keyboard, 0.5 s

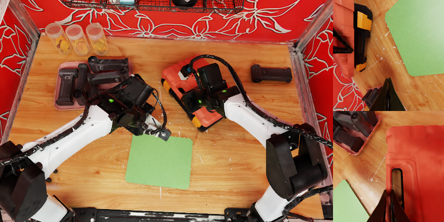R 79 773 399, -47 80 38, 80 19 57, 11. L -49 752 308, 32 91 26, -52 40 -76, 4. Camera 852, 1 91 41, 100 -2 0

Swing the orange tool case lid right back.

R> x4 L> x1
